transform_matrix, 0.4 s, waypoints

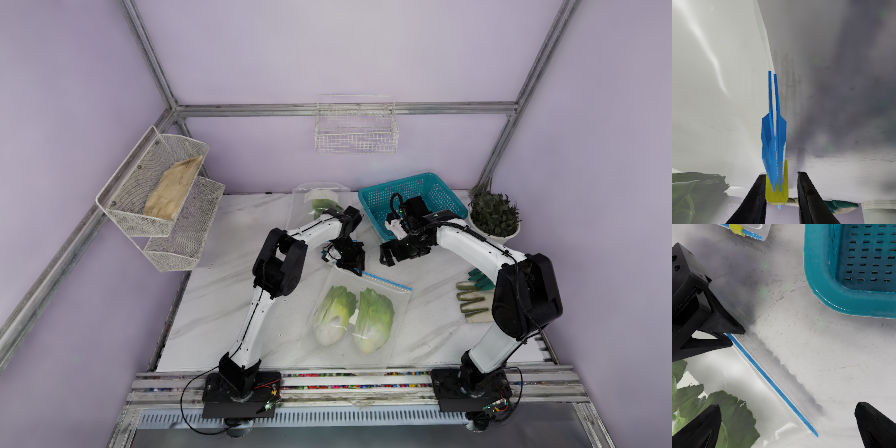R 336 -137 123, 24 27 -93, 40 -90 -16, 93. L 343 -30 28, -22 -42 -88, 92 -40 -3, 21. Camera -162 52 874, 65 0 -76, -1 -100 -1
right matrix: 0.887 0.397 0.237 0.336 0.332 -0.903 0.272 -0.137 0.322 -0.163 -0.933 0.123; gripper: 0.093
left matrix: 0.337 0.916 -0.217 0.343 0.813 -0.399 -0.423 -0.030 -0.474 -0.034 -0.880 0.028; gripper: 0.021

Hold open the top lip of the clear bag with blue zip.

right matrix: 0.969 0.187 0.162 0.331 0.158 -0.972 0.177 -0.140 0.191 -0.146 -0.971 0.121; gripper: 0.094
left matrix: 0.357 0.909 -0.217 0.342 0.790 -0.417 -0.450 -0.033 -0.499 -0.011 -0.866 0.031; gripper: 0.018
